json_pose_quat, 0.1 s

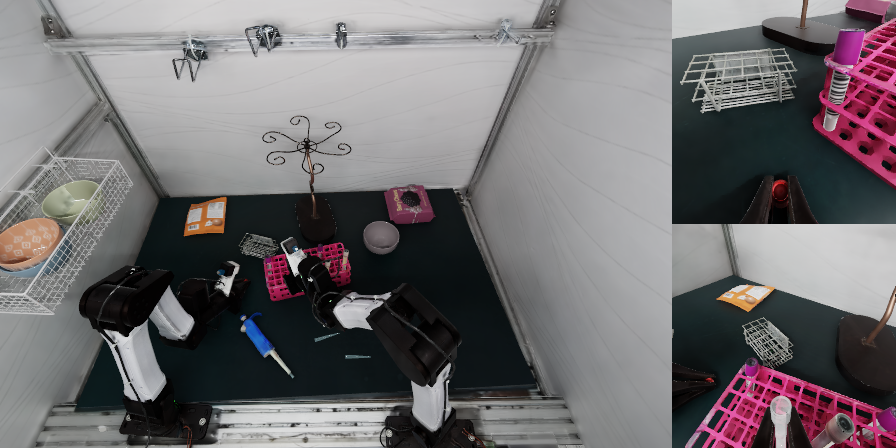R 376 54 125, 74 59 -33, 63 -78 2, 10. L 364 205 12, 81 -44 -39, -47 -88 1, 13. Camera -112 -110 876, 64 5 -77, 6 -100 -1
{"right": {"position": [0.376, 0.054, 0.125], "rotation": [0.187, -0.765, -0.278, -0.550], "gripper": 0.010}, "left": {"position": [0.364, 0.205, 0.012], "rotation": [0.139, 0.809, -0.197, 0.536], "gripper": 0.013}}

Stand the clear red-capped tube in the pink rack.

{"right": {"position": [0.383, 0.059, 0.137], "rotation": [0.192, -0.753, -0.251, -0.577], "gripper": 0.000}, "left": {"position": [0.368, 0.213, 0.011], "rotation": [0.120, 0.807, -0.172, 0.552], "gripper": 0.000}}
